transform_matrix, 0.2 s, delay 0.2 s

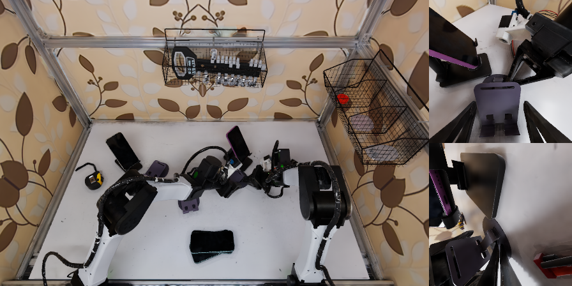R 401 -183 13, 33 68 -66, -26 -60 -75, 0. L 393 -126 35, 43 -67 -60, -84 -54 0, 72. Camera -113 -57 884, 63 0 -78, 0 -100 0
right matrix: 0.909 -0.257 0.330 0.401 -0.417 -0.604 0.679 -0.183 0.025 -0.754 -0.656 0.013; gripper: 0.000
left matrix: 0.326 -0.842 0.431 0.393 -0.504 -0.540 -0.674 -0.126 0.800 0.002 -0.600 0.035; gripper: 0.072

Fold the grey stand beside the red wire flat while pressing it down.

right matrix: 0.909 -0.277 0.312 0.395 -0.417 -0.610 0.674 -0.182 0.003 -0.743 -0.670 0.009
left matrix: 0.233 -0.837 0.496 0.397 -0.349 -0.548 -0.760 -0.129 0.908 0.004 -0.420 0.042
